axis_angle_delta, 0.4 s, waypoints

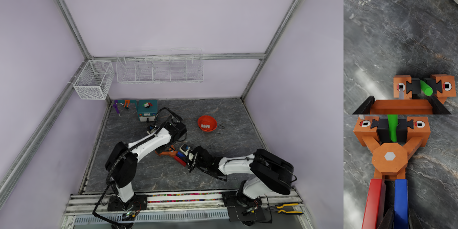R 229 -13 31, 48 60 -64, 78 -62 0, 16. L 275 143 123, 31 40 -86, 76 -65 -3, 66. Camera -106 77 873, 63 -2 -78, -3 -100 0

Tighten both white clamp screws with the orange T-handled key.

right position: 0.0 0.0 0.0; rotation: -0.01 -0.48 0.88 0.7; gripper: 0.0
left position: 0.1 0.0 -0.3; rotation: -0.12 -0.92 0.37 0.7; gripper: 5.0
